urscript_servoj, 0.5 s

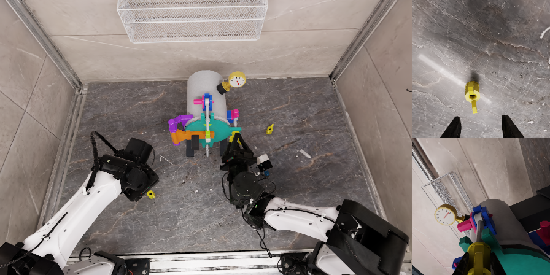R joints 53 94 36 58 54 115, 348 -71 207, 100 -2 -1, 0 43 -90, 21. L joints -19 81 55 -57 -1 -62, 245 216 87, 10 -4 -99, 66 -74 10, 38. Camera 33 30 838, 45 -2 -89, -4 -100 0
servoj([0.9327, 1.6479, 0.6351, 1.0185, 0.9475, 2.0157]) # right
rq_move(197) # right
servoj([-0.3298, 1.4205, 0.9625, -0.9969, -0.0094, -1.0736]) # left
rq_move(150) # left

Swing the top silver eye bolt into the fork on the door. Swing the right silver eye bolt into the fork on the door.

servoj([0.9339, 1.6517, 0.6367, 1.0121, 0.9580, 2.0164]) # right
rq_move(227) # right
servoj([-0.3351, 1.5071, 0.9554, -1.0195, 0.0000, -1.1877]) # left
rq_move(148) # left
